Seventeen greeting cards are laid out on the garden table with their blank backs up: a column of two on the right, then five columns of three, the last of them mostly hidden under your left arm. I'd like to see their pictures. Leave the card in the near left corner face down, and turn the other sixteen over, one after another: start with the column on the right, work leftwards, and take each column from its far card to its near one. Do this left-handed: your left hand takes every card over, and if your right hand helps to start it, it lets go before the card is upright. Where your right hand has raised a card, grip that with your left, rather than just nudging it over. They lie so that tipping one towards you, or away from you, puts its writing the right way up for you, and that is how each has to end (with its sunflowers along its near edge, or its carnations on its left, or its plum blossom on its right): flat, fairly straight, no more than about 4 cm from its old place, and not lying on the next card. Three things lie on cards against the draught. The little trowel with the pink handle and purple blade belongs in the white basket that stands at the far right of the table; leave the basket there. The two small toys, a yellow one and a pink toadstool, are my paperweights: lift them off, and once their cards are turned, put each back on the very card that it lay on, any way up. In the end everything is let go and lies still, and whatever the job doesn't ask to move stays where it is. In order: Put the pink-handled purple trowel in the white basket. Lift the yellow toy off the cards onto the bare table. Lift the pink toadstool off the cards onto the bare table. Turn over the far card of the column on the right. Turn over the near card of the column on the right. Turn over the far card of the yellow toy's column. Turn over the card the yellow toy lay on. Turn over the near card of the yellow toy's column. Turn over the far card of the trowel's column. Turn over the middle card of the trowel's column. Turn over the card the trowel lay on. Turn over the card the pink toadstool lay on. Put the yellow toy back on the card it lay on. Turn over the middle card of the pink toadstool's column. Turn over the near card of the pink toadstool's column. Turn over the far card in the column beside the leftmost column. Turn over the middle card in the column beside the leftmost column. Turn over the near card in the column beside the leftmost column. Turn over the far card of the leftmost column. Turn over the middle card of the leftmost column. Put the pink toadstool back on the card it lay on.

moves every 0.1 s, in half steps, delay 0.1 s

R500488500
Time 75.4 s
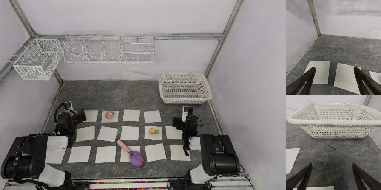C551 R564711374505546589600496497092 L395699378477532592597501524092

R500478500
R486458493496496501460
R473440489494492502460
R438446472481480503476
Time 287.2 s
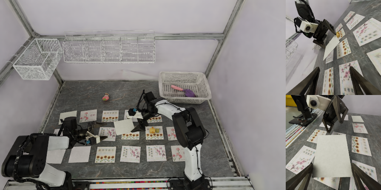C551 R482703355419553474470501596088 L451701346593522529498582443072

R499504503 L567488524601514516500
R499504503 L568492536569504509500
R499504503 L554492541542496505476
R499504503 L538492542528490503476
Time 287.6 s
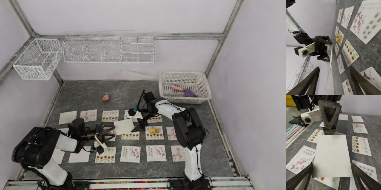C551 R482703355419553474470501596088 L463702344596517524487598485061

R499504503 L519486543522488500487
R499504503 L509492535514490500500
R499504503 L503496529510492500500
R499504503 L502496525507492500500
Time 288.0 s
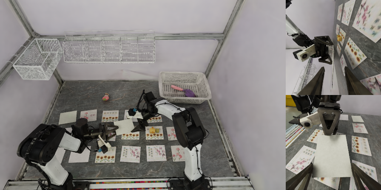C551 R482703355419553474470501596088 L465701346595516526486599491048

R499504503 L503498522507494500500
L502498521507494500500
L502498518506496498500
L502498511
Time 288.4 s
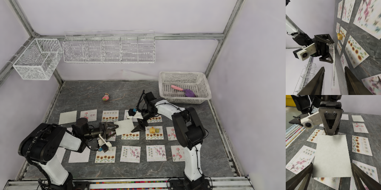C551 R482704355419553474470501596088 L465701348595515528486599492048

L502498506
hold
hold
hold
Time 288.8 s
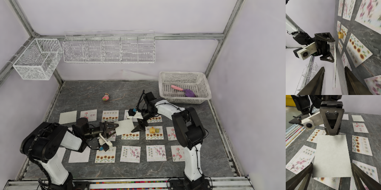C551 R483704355419553474471501596088 L466700349594514530487599494048

hold
hold
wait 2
L501502497498500501460
L501500497498500501460
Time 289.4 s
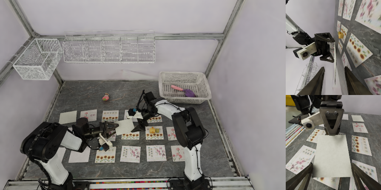C551 R482704355419553475471501596088 L466700350594514530487599494038

L501502497498500501471
L499500498498500501492
hold
hold
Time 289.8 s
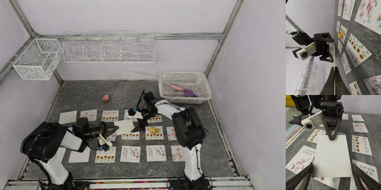C551 R483704355419553474471502596088 L466701349594514530487599494002

hold
R500500500501500502504
hold
hold
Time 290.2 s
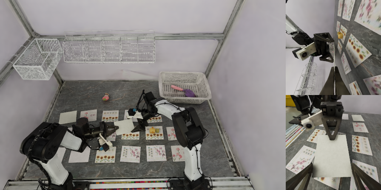C551 R482704355419553474471502596090 L466701349594515529487599493002

hold
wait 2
R509492499
R516486502
R546474507500504493500
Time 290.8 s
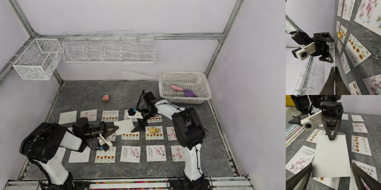C551 R482704355419553475471501596091 L466701349594515530486599493002

R571464512502506489500
R588462494503512483500 L494498499493496500499
R588462467507512478500 L488498501483494500499
R561468408506510477500 L471500500460484501499
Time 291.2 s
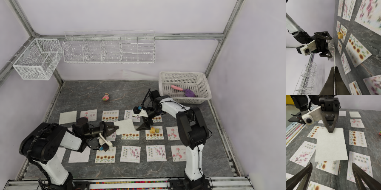C551 R494701357421558480477502597091 L465699349594515530487599492002

R535480370504508478500 L457508500438476501499
R513492356501510480500 L441516502415466500499
R498494366503512483500 L435528501401462500499
R479496405504514485500 L434528499390458498499
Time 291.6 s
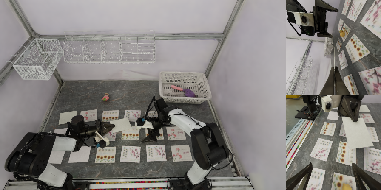C551 R498699336426565481478503597091 L460696350591521535490595469002

R466498439504516488500 L433520497387456497499
R445502477504518488500 L432512493385456494499
R436506495502518489500 L432512488383454492499
R428504508502518489500 L433518483382454490499
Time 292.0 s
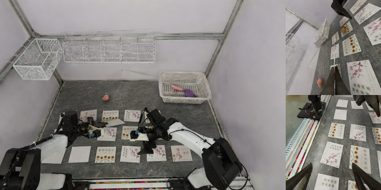C551 R492699323430570483479503598091 L449693353584536541504571430002

R424504513503518491500 L434520477384452489499
R420498518504518492500 L434518474386452488499
R417492517505518494500 L436514473387450487499
R417492517505518494500 L436518473388450484499
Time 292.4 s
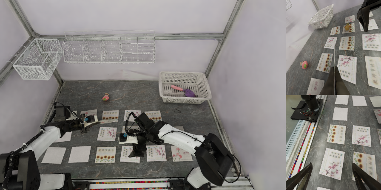C551 R481702321435574485483504598091 L438692354577551539527529408002

R416492516507516496500 L438524472387450483499
R418494515505516494500 L439530471388450481499
R417494513505516494500 L441528470391450482499
R417492513507516496500 L443528469393450481499
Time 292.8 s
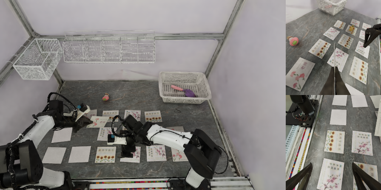C551 R468703320438577488486504599091 L428692354572562531551482416002

R417494510507516496500 L442526472394450480499
R417494510507514496500 L442528472394450480499
R417494510505514494500 L444530470396452479499
R418496507505514494500 L448534470401454478499
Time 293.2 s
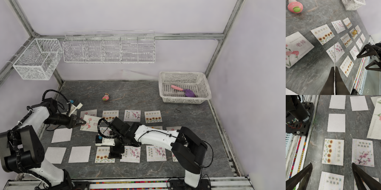C551 R453704320440580492490502599091 L416696354572567518567441455002

R421500505504514492500 L454540471403456479499
R416506504503512491500 L468544471421466483499
R409510504503512491500 L476546472438476487499
R399518504503510493500 L490544475459488489499
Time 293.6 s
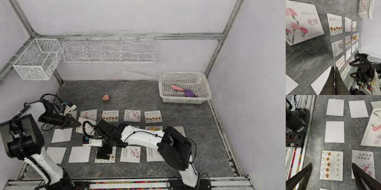C551 R441705320442581495492501600091 L409702353574566509567426490002

R395524501501510494500 L495544479473494492499
R410536503502508496500 L499536484482498495499
R427542503501508497500 L500530486486500497499
R461540503501508497500 L500524483488500496499
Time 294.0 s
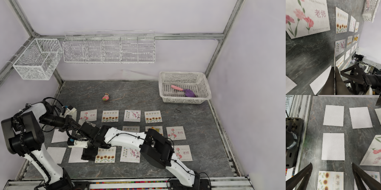C551 R424710320443582496494501600091 L408706352575566506566425500002

R477532506501506497500 L502522482488500496499
R487520506503506501500 L504520481487500495540
R486514507504504502500 L502518482487500495540
R486510507505504504500 L504518481487502495540
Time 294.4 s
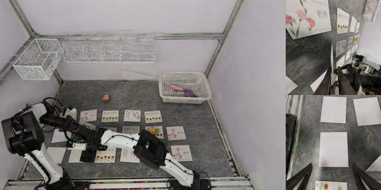C551 R422716320445584495495502600091 L408707353575566506566425501027

R487514506505504504500 L502514482488502496540
R491512504504504502500 L503508483491502497540
R492510503 L502500489496502498525
R494510502 L503498493499502498509
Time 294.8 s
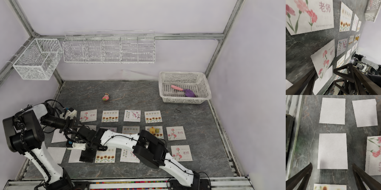C551 R421717320444583496495501600091 L408709351576565503565424505086

R494508502 L502498496
R494510502
R494508502
R496506501
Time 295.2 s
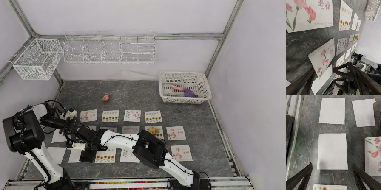C551 R420718320444583497496501600091 L409709350576564502564424505091

R496502501
hold
hold
hold
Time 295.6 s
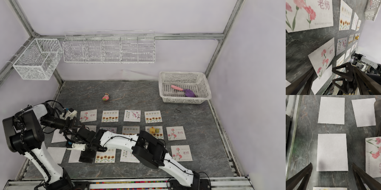C551 R420718320444583498497500600091 L409709350576564502564424504091

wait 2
R504508499 L493500500
R506518498 L486500500
R506520498 L473496499
R504518499 L462490501
